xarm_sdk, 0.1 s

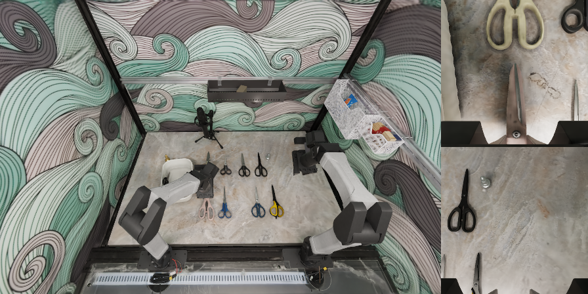R 317 -312 155, 40 0 -92, 1 -100 0, 41. L 260 129 31, 35 -4 -94, -1 -100 4, 23. Camera -124 62 878, 65 -1 -76, -1 -100 0
right.set_servo_cartesian([316.6, -312.3, 155.5, -180.0, -23.4, 0.4])
right.set_gripper_position(468)
left.set_servo_cartesian([260.0, 129.3, 30.8, 177.8, -20.6, 0.4])
left.set_gripper_position(265)

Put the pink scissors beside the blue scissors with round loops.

right.set_servo_cartesian([316.7, -312.2, 155.5, -179.9, -23.5, 0.4])
right.set_gripper_position(461)
left.set_servo_cartesian([253.1, 138.8, 15.9, 180.6, -19.4, -0.6])
left.set_gripper_position(0)
